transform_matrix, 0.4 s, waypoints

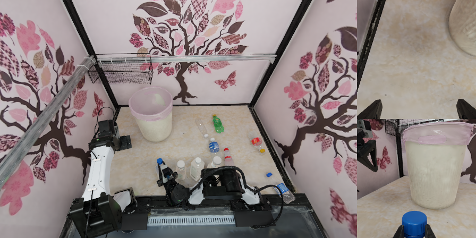R 158 145 150, 90 43 10, 43 -90 -1, 21. L 262 371 189, 50 13 -86, 25 -97 0, 83. Camera -153 53 868, 66 0 -75, -2 -100 -1
right matrix: -0.084 0.432 0.898 0.158 -0.048 -0.902 0.429 0.145 0.995 -0.007 0.097 0.150; gripper: 0.021
left matrix: 0.830 0.248 0.500 0.262 0.211 -0.969 0.129 0.371 0.517 -0.002 -0.856 0.189; gripper: 0.083

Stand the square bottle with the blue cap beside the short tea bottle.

right matrix: -0.077 0.429 0.900 0.149 -0.040 -0.903 0.427 0.140 0.996 -0.003 0.087 0.150; gripper: 0.017
left matrix: 0.829 0.248 0.501 0.262 0.212 -0.969 0.130 0.371 0.518 -0.001 -0.855 0.189; gripper: 0.084
